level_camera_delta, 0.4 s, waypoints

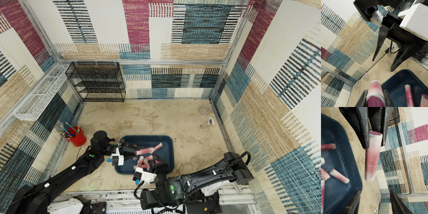R -19 678 258, -31 18 93, 28 -92 27, 46. L -103 666 287, 99 8 -6, -10 74 -67, 24. Camera 911, 1 75 66, 100 -2 0

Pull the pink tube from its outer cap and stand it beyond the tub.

R500498500500500501499 L503493490509506496476
